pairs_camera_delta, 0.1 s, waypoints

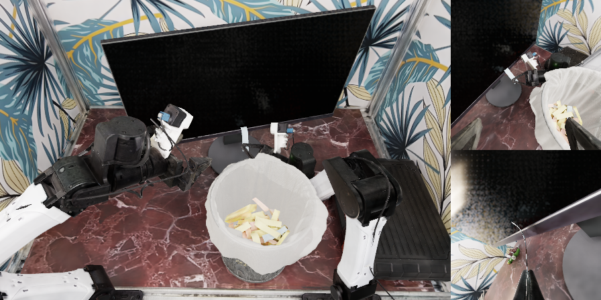R 61 -9 938, -81 -44 39, 38 13 92, 1. L -70 0 663, 66 -23 71, 69 55 -46, 92. Camera 867, 0 -65 -76

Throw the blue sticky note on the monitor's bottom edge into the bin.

R: position x=+41 y=-34 z=-58 rotation rx=+1.9 ry=-0.6 rz=-4.2 grip=-1 | L: position x=+0 y=+0 z=+0 rotation rx=+0.2 ry=-0.1 rz=+0.1 grip=+1
